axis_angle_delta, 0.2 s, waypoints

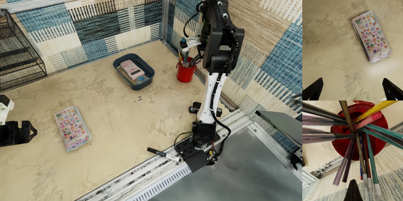R 316 -535 163, -2 -4 -100, 84 -55 0, 0. L 267 279 204, 38 -15 -91, -35 -94 1, 94. Camera -136 7 701, 51 -28 -81, -49 -87 0

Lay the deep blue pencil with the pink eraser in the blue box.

right position: 0.4 -0.4 -0.2; rotation: -0.83 -0.21 -0.51 1.8
left position: 0.0 0.0 0.0; rotation: 0.87 -0.44 0.22 0.1; gripper: 9.4
